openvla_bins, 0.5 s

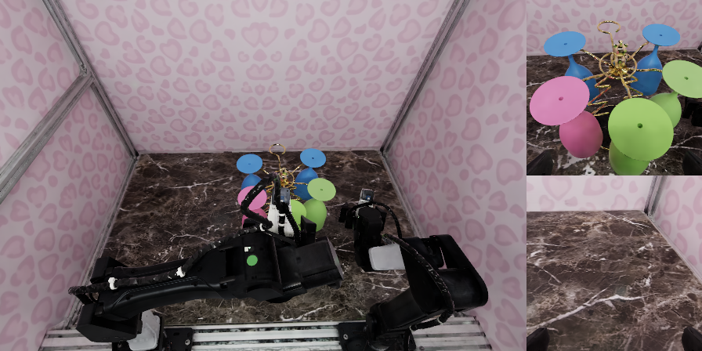R 341 111 899, 27 -46 84, 96 12 -25, 94. L 36 97 567, 8 -39 92, 100 4 -7, 94. Camera 858, 0 -64 -77

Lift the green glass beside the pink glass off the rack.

128 128 128 128 128 128 255 141 131 133 126 127 130 255
